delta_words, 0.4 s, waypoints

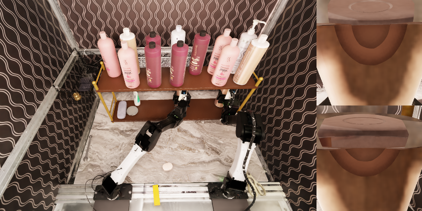R 463 740 717, 13 -7 99, 99 1 -13, 73. L 153 739 711, 9 -8 99, 100 2 -8, 73. Camera 907, -1 78 63, 100 2 0

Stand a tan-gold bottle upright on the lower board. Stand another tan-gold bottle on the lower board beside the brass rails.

R left 4 down 3 away 6 tipaway 0 close 41 L left 3 down 7 away 5 tipnear 1 cw 1 close 40
